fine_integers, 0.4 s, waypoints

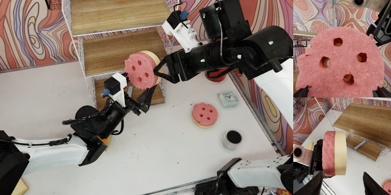R 252 -142 382, 52 57 -63, 53 -80 -29, 65. L 279 -83 321, 54 -76 36, -81 -58 -1, 78. Camera -123 -9 789, 58 -12 -81, -22 -98 -1
25229,-14179,38168,-24057,-5538,-9575,6516,27865,-8325,32121,12855,-6668,18802,7848

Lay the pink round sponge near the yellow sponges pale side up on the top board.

23563,-13776,39910,-23553,-5736,-9834,6546,27807,-8384,32081,12889,-6682,18766,3833
